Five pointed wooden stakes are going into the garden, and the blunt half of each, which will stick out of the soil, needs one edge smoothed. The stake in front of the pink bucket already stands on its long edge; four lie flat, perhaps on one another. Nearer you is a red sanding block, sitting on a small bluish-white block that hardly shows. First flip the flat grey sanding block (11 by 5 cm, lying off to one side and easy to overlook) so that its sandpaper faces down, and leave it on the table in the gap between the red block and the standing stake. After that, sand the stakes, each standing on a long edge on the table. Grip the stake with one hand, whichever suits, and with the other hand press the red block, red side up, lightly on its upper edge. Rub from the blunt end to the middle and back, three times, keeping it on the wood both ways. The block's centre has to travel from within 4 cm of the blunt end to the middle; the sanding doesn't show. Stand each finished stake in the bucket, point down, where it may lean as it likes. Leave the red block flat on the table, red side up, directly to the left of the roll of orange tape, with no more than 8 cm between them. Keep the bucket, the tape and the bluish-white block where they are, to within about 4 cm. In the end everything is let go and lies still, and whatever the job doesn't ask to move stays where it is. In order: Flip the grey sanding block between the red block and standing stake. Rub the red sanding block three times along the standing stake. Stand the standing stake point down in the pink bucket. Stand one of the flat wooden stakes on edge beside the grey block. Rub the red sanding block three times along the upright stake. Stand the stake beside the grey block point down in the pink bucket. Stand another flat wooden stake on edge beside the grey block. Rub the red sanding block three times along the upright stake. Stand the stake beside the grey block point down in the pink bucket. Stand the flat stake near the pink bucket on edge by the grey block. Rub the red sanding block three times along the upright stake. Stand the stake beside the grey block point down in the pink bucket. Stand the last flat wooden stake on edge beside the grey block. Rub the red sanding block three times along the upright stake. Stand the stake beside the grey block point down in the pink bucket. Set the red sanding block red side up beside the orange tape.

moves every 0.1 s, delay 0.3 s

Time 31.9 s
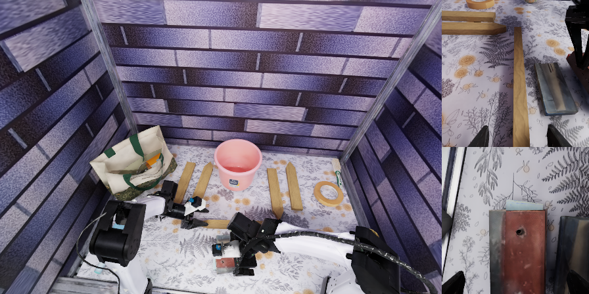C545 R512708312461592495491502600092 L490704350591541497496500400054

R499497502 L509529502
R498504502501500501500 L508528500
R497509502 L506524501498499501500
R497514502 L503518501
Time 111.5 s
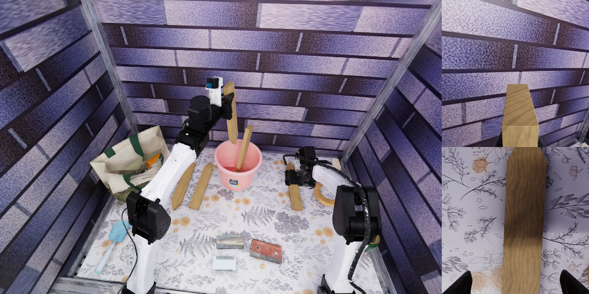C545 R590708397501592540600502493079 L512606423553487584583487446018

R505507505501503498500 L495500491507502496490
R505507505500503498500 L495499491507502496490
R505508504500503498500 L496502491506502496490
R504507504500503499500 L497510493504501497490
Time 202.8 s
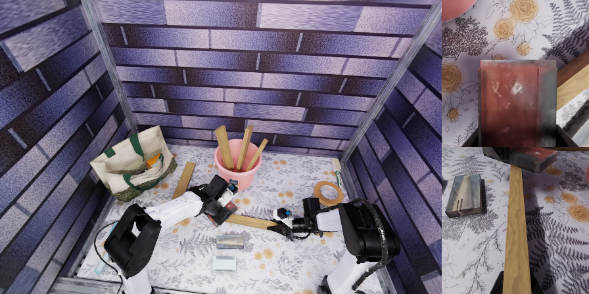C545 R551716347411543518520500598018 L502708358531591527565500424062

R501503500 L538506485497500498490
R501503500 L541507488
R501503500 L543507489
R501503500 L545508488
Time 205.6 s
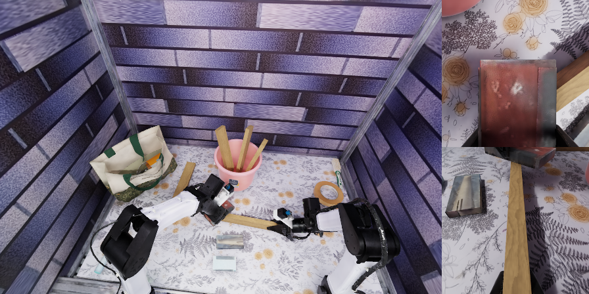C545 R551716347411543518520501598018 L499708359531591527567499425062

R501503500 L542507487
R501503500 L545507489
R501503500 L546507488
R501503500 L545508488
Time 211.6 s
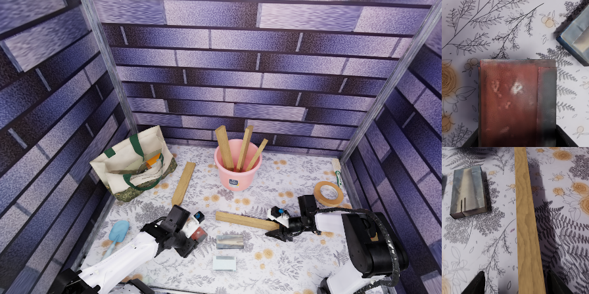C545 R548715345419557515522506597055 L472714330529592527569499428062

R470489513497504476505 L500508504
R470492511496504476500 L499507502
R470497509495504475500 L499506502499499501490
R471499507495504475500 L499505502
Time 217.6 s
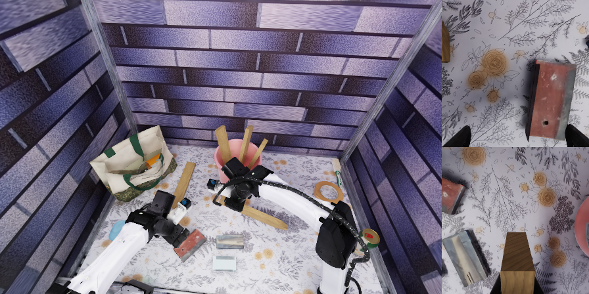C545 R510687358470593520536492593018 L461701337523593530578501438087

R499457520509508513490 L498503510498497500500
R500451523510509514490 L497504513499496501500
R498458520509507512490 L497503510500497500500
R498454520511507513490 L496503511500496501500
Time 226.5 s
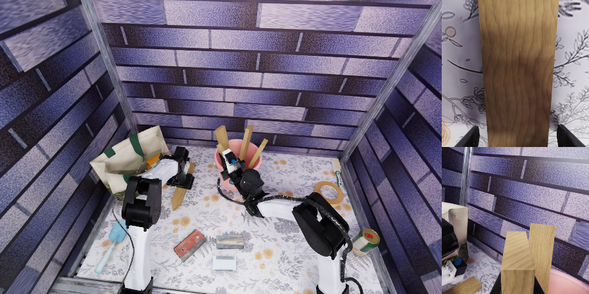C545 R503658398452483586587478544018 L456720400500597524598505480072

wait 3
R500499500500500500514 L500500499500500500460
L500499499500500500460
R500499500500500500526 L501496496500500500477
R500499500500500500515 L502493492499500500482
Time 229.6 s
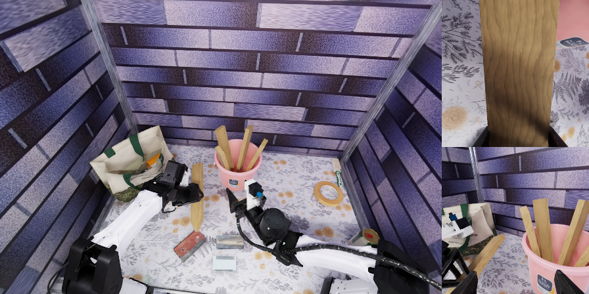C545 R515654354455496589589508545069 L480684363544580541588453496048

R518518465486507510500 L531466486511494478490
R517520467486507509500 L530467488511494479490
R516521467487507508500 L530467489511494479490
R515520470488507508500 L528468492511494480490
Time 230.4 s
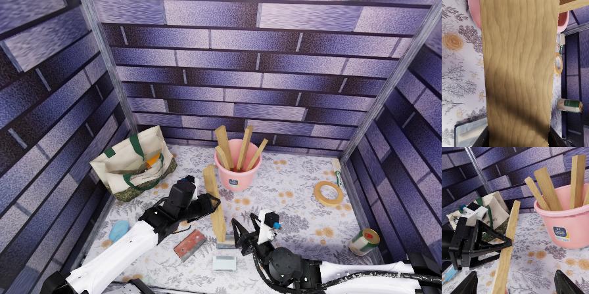C545 R518659327455507589584538540069 L498674349564557551568426498048

R508512488496503501500 L511480497508498490490
R507510490497503501500 L512480495508499491490
R507509492497503500500 L509480497508499491490
R507507496498503499500 L505481499508499493490
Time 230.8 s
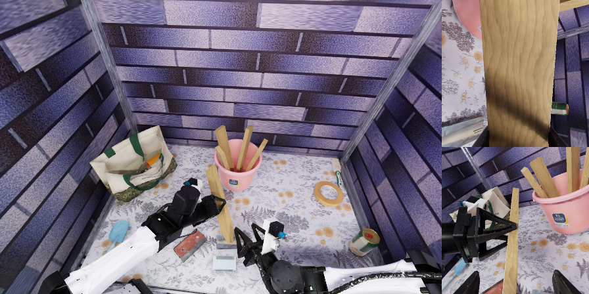C545 R520661322455510589582545536065 L503672347567551555562421498048

R506506497499503499500 L504483498507499494490
R504504496499502499500 L504485497507500495490
R503503494499501500500 L506486494506501495490
R502503493499500499500 L506487494506502495490
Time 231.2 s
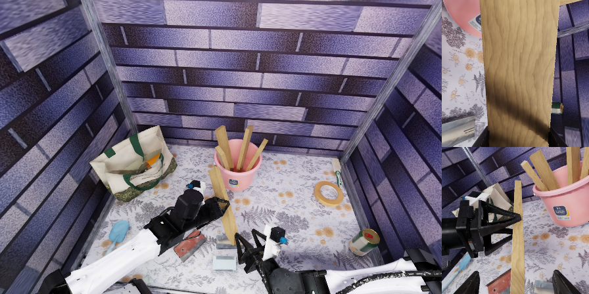C545 R520663318455511588581548535065 L506671346568548555559419498048

R503501496 L504487496506501495490
R504501499 L502486498506501495490
R504500502 L501485499506500495490
R504499502 L500485500507500495490
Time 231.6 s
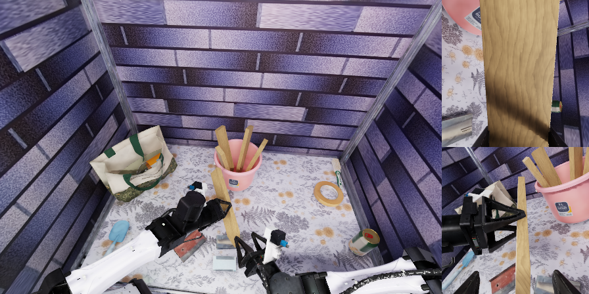C545 R519664316453512587579549536065 L507671344569548555558419497048

R504499502501503499500 L500485500507501495490
R504499502501503499500 L500485499507501495490
R503499502 L501486500506501496490
R502499501 L501489501504501498490
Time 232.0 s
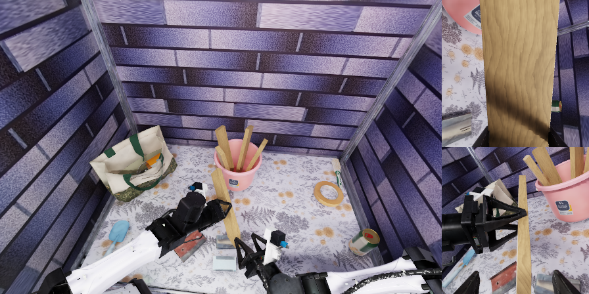C545 R519664316453513587580548536065 L507671344569547555558418497048

L501495501
L501500500
hold
hold
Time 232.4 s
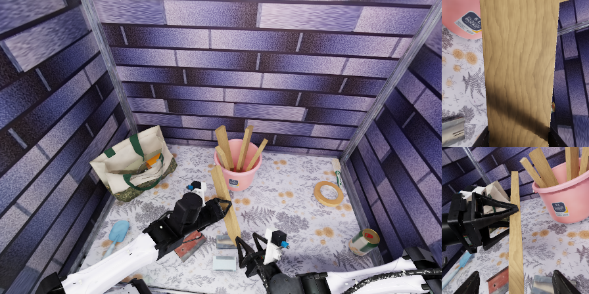C545 R520664316455512588581547535065 L507668344571541557554416493048

R499498499
hold
hold
hold
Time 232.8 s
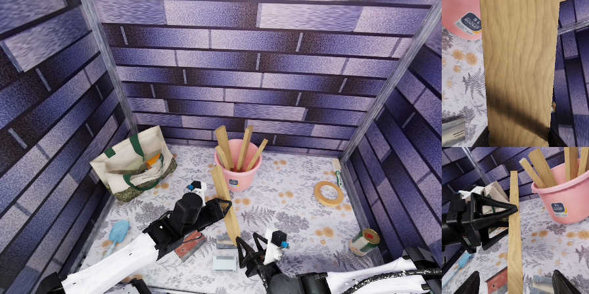C545 R520664316455512588581547535065 L507668344571541557555417492048

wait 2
R497500501500499502500
R494500502500498503500
R489503506500498504495
R485508508500497503495
R482514512500498501490
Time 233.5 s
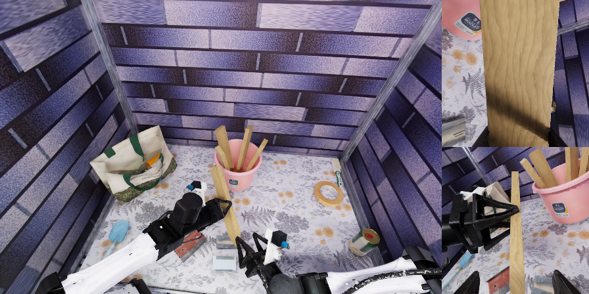C545 R520663316455512588580548535065 L507668344571541557555417492048

R482517513500497500492
R487515509501497500500
R490513508501497500500
R491512507
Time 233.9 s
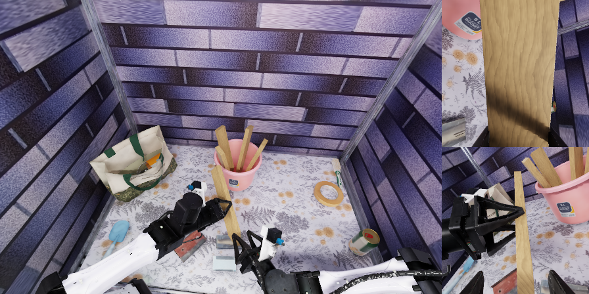C545 R516665319455511588579551534055 L507668344571542557555417492048

R492513508
R494514506500498498500
R496513505500498497500
R497513505500498497500
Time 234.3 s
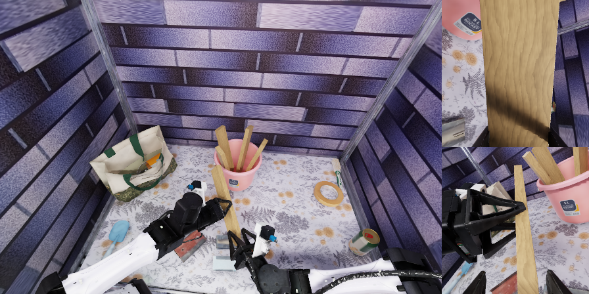C545 R513667322454510588579551534053 L508667344571541557555417492048

R497513506501499497500
R497512505501499497500
R498511504501499497500
R500509502500499497500
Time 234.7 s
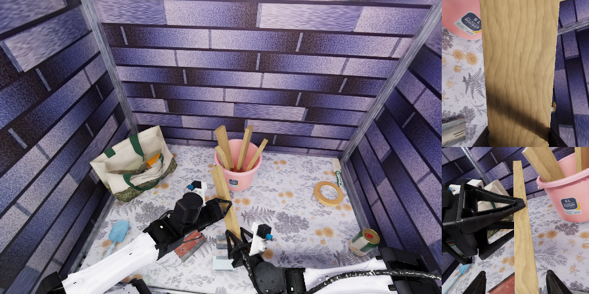C545 R512670324455511588579551534053 L507668344571542557555417492048

R501508502500499497500
R501508502500498497500
R501508502500498497500
R501508501500499497500
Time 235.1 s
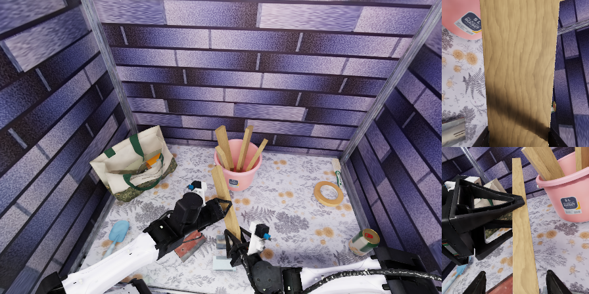C545 R511671324455511589580550534053 L508668344571542557555417492048

R501508500
R501506500
R501504500
R500502500500499499475
R500500500500500500475
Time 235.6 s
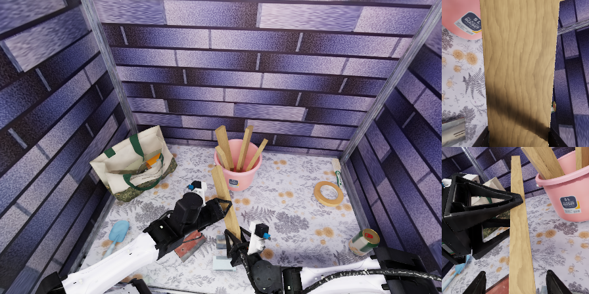C545 R511672325455512588580549534053 L508668344571542557555417492048

R501500500500500500460
R501499500500500501470
R500498499500500501483
R500498499500500502483
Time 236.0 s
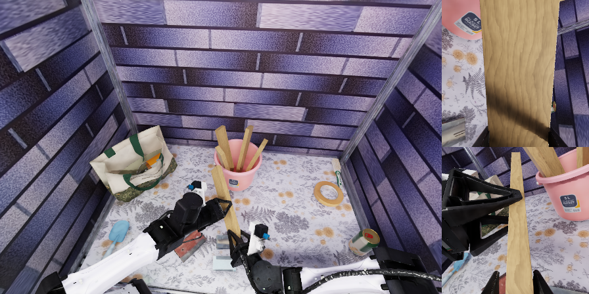C545 R511673325455513588581548535024 L508668344571542557555417492048

R499498499500500502483
R499498499
R499498499
R500498500
R500498500
R500498500
R499498500
R500498500
R500498500
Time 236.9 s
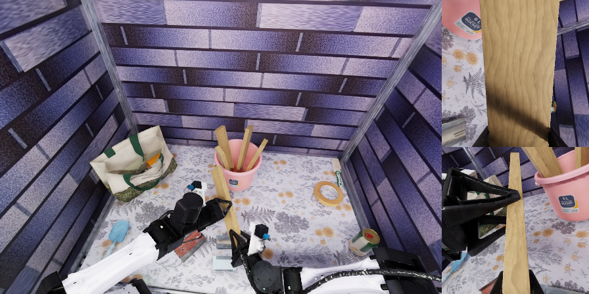C545 R512673325455513588581547535018 L508668344571542557555417492048

R500498500
R500498501
R500498501
R499498500
R499498500
R499498500
R500498500
R499498500
R500498500
R500498500
R499498500
R500498500
R500498500
R500498500
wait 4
L499500500500500500507
L499500499
L497501496499500500517
L495501493499500501516
R500501500 L488502487498502503522
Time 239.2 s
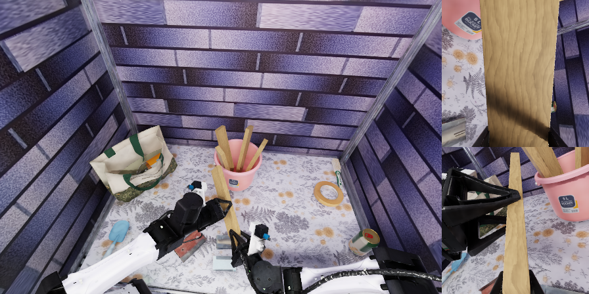C545 R512673325455513588581547535018 L508668344571542557555417492048

R500505500502499493490 L482506482497503506513
R499507499502496491490 L476514477497506511507
R498508499503493490490 L473520474497509515500
R500511501503489488490 L471530476498512519500
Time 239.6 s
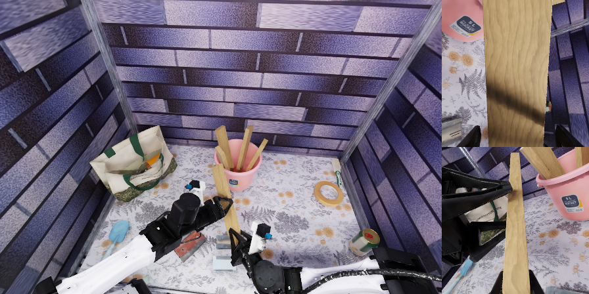C545 R511671325454510588577554534018 L506664342572538557553415490072

R505514504504486487490 L471537476498515523500
R509518507505482485490 L473545480499517526500
R509521506505477484490 L476549482499519528500
R510521507506475483490 L477551483499519528500
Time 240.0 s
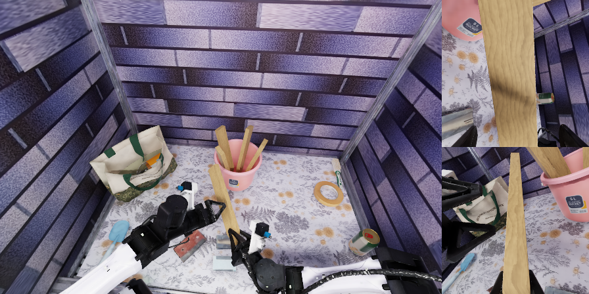C545 R511672325450511586578550539018 L499662338573541555557420484075

R511522507506473483490 L477551484499519528500
R511526504506471482490 L478550485499519528500
R511530500506468481490 L477550485498519528500
R513534497506466481490 L478549485498519527500
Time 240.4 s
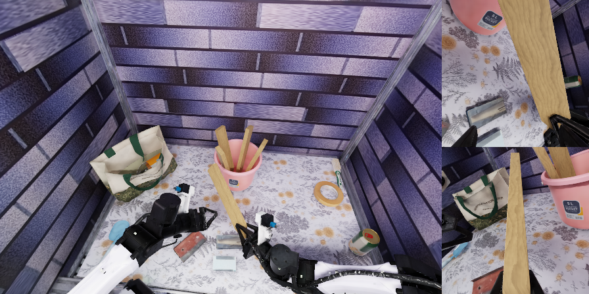C545 R518675332440513579576540551018 L491670336569554548570435472075

R515535496506466482490 L477547486498518527500
R507527489504471487490 L483537486498514520500
R506527486504471488490 L483537487497513520508
R510529488504470488490 L481539488498513521508
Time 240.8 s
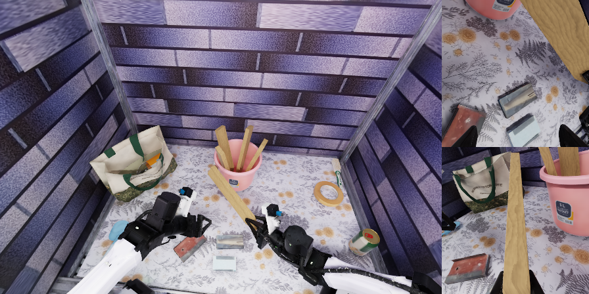C545 R527681340430520569571527565018 L485680336561567542579454459075

R513528492503475489490 L481539488496510520500
R516530492503474489490 L479542488496511521500
R514525489505469490490 L478543487496511522500
R512518492505473493490 L480539487496510520500
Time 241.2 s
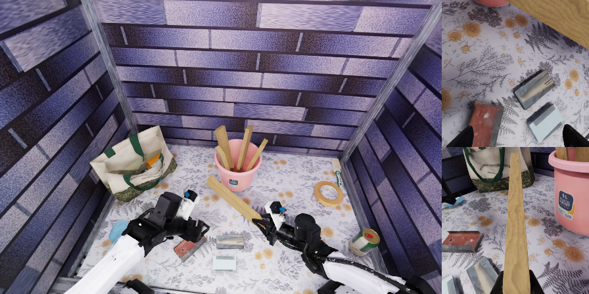C545 R535689343422527556561517577018 L482686335555574538579468447083

R513520490505472493490 L479541487496510521508
R514524485505469492490 L479542487497511522508
R512521485503474494490 L481537487496509518500
R512522486502477496490 L483537487495509517500
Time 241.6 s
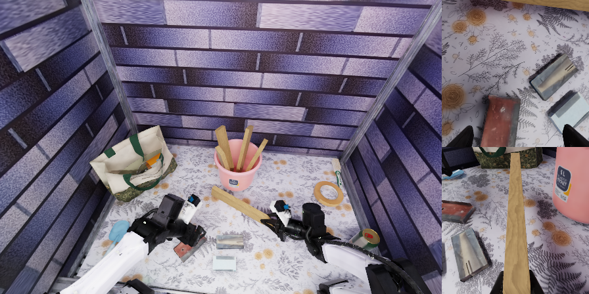C545 R542697346417536543549509587018 L479693335547581536578482440085

R511522484501478497490 L485536487496509516500
R510521490498483499490 L486537486495508515500
R509518493498488501490 L487536485494507513500
R501510488496491504490 L489528486494504509500
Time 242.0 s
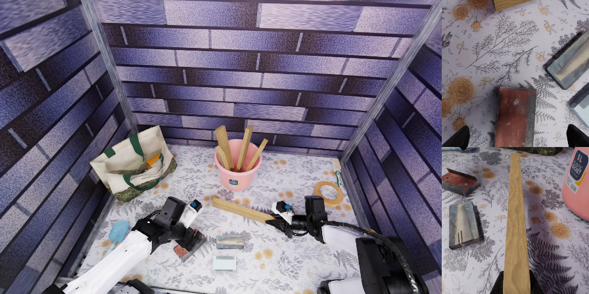C545 R548703348415544530533499594018 L475700335538586534575494434090

R497505487495493506490 L491524486494503507500
R495500486494495507490 L492519485494502506500
R495497487494496507490 L492517486494502506500
R495497487494496507490 L492516486494502505500
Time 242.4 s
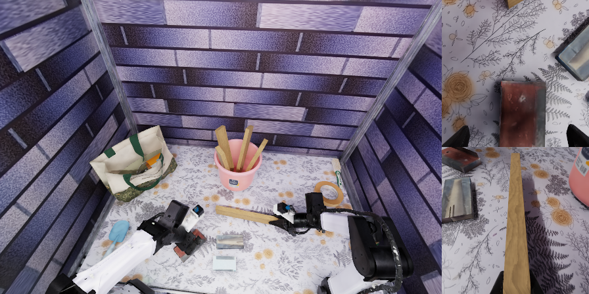C545 R553710350416549524525496597018 L474707334533589533572499431090

R495497487494496507490 L492516486493502505500
R495497487493496507490 L492516485493502505500
R495497488494497507490 L492516485493502505500
R496498492496498505490 L493515487494501504500
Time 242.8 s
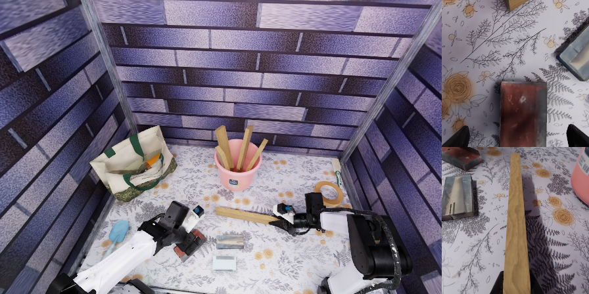C545 R553710350416549523524495597018 L474707334532589533572500430090

R497499496499498504490 L495511492496501503500
R498505498 L498511497
R499510500 L500512500500500501500
R500513500 L500515501
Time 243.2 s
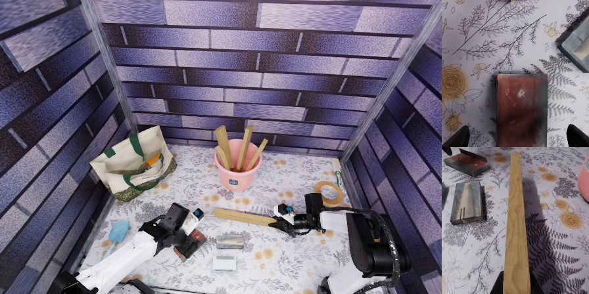C545 R552710348413546519521500598018 L472710332530591530571499429090

R500513500 L501514502
R500511499 L502511503
R500510497 L502508503
R499510496 L501507502
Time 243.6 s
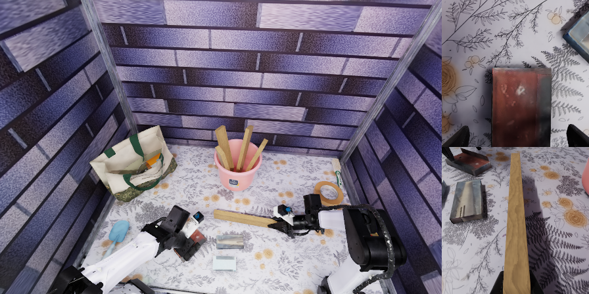C545 R551712348412545518521501598018 L472715331529592528571499429090

R499510495 L501507501
R500509495 L500507501500500500500
R500509495498501499490 L500506500
R500509494497501499490 L500505499499500500500
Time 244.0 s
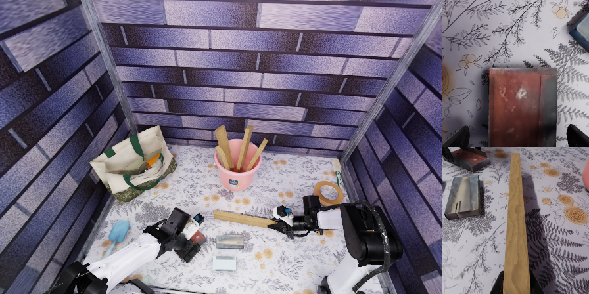C545 R551715348412544518520500598018 L472718331529591528570500429090

R500508494497501499490 L499503499
R501508494497501499490 L500502499
R501508494497501499490
R501508494497501498490
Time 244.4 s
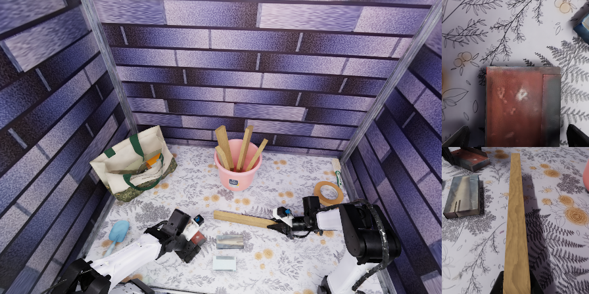C545 R551715348412543519520499598018 L471720331529592528570500429090

R501508494497501498490
R501507494497501498490
R501506495497501498490
R501506497497501498490
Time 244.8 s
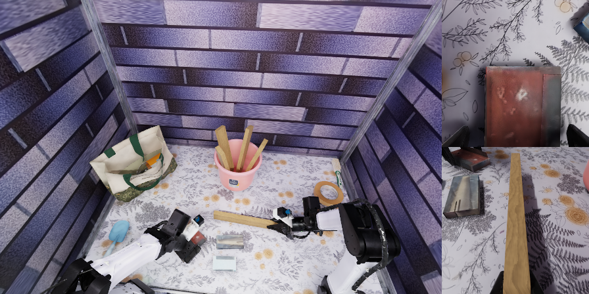C545 R551716348411543519520499598018 L471720331529592528570500429090

R501505498498501498490
R501505498498501498490
R502505498498501498490
R502505499498501498490
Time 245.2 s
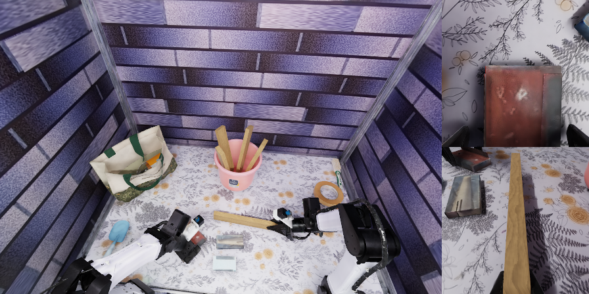C545 R551716348411542519520499598018 L471720331528592528570500429090

R502505499498501498490
R501505498498501498490
R501505499498500498490
R501504499 L499500498499500500460
R501504499 L499500498498500501460
R501504499 L498497496497500501472
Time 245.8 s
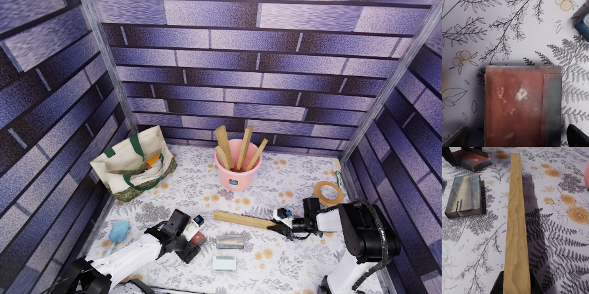C545 R551716347411542519521499598018 L471720331528592528570500429090

R501505499 L497493494497500502482
R501505499 L496484493496499502482
R501505499 L496475494497499502482
R501506499 L501463500
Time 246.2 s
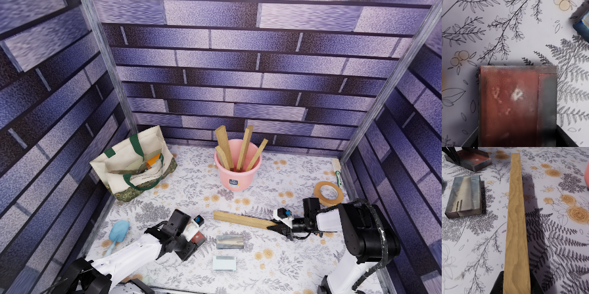C545 R551716347411542519521500598018 L472720331529592527570499429062

R501506499 L507454506
R501506499 L507464506
R501506499 L510468508
R501506499 L513471509500499501490
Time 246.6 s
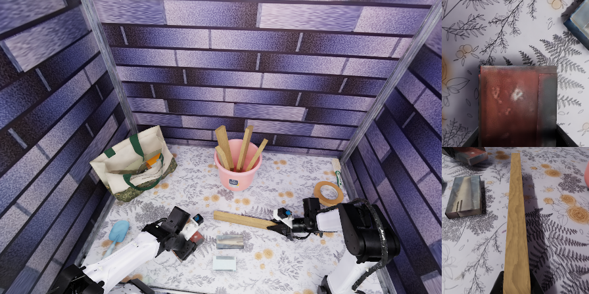C545 R551716347411542519521500598018 L471714329527593524570498429062

R501506499 L516469513
R501506499 L522470519503500500490
R501506499 L525474522
R501506499 L529477524502500500490
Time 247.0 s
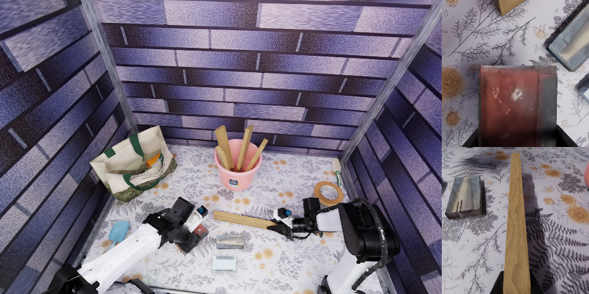C545 R551716347411542519521500598018 L476704332528593524569497428062

R501506499 L532481526
R501506499 L534484527503500500490
R501506499 L535487527503500500490
R501506499 L536491528503500500490
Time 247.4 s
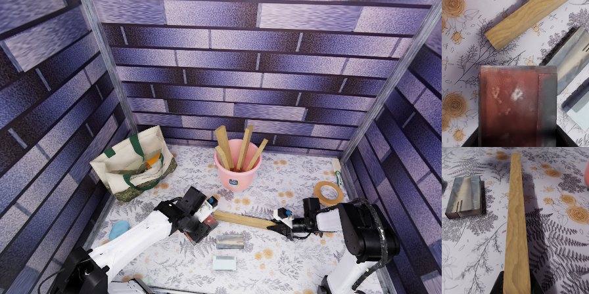C545 R551716347411542519521500598018 L485698338529593524568497426062

R501506499 L537492530504500499490
R501506499 L535493529504500499490
R501506499 L533496527505500498490
R501506499 L529497525505500498490
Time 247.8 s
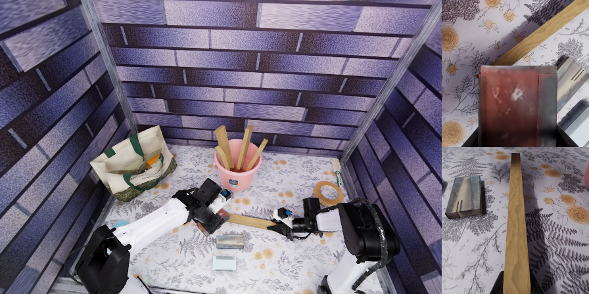C545 R551716347411542519521500598018 L497697345530593522566497425062

R501506499 L524497521505499498490
R501506499 L519499518505499498490
R501506499 L515500516505499498490
R501506499 L513501514504499499490
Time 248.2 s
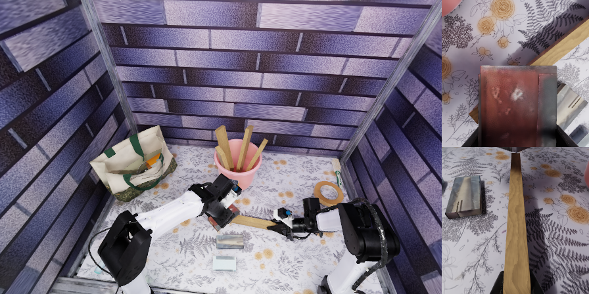C545 R551716347411542519521500598018 L507700350530593522564497423062

R501506499 L510498512504499499490
R501506499 L508497510504499499490
R501506499 L506496509504499498490
R501506499 L505499508504499499490
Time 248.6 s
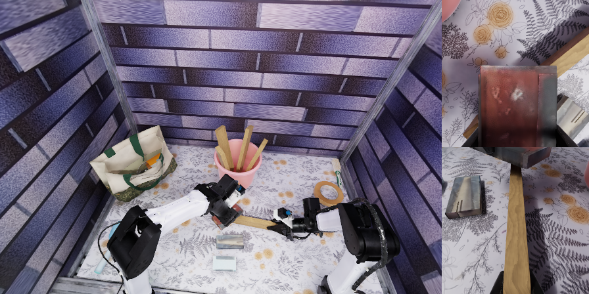C545 R551716347411542519521500598018 L510703353530593522564497423062

R501506499 L504501507503499499490
R501506499 L501504504
R501506499 L500507502501499501490
R501506499 L499505502
